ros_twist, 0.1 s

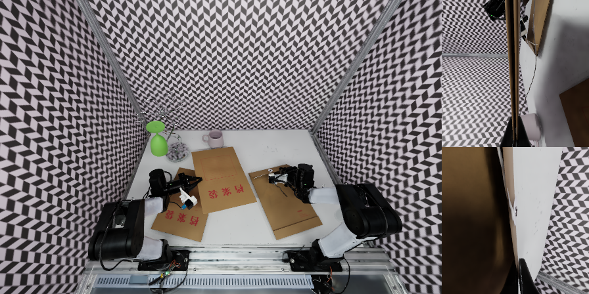R 407 -261 39, 82 20 -53, 52 12 84, 2. L 297 173 131, 37 -92 -11, -9 9 -99, 2. Camera -42 66 798, 63 1 -78, 0 -100 -1

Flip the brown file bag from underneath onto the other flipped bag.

right_twist: {linear: {x: 0.003, y: -0.001, z: 0.059}, angular: {x: 0.00, y: 0.00, z: 0.00}}
right_gripper: {position: 0.000}
left_twist: {linear: {x: 0.000, y: 0.000, z: 0.000}, angular: {x: 0.00, y: 0.00, z: 0.00}}
left_gripper: {position: 0.000}
